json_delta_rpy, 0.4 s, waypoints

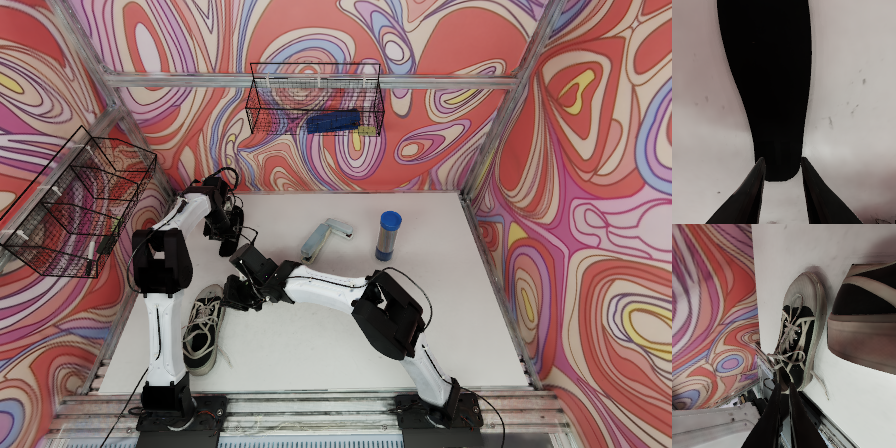R 227 223 130, -2 77 -64, 5 -64 -77, 7. L 503 296 36, 15 1 -99, 4 -100 0, 36. Camera -118 -57 873, 63 -1 -78, -1 -100 0

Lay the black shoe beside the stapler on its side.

{"left": {"position": {"x": -22.5, "y": 0.0, "z": 87.0}, "rotation": {"roll": -0.1, "pitch": -2.3, "yaw": 6.8}}}
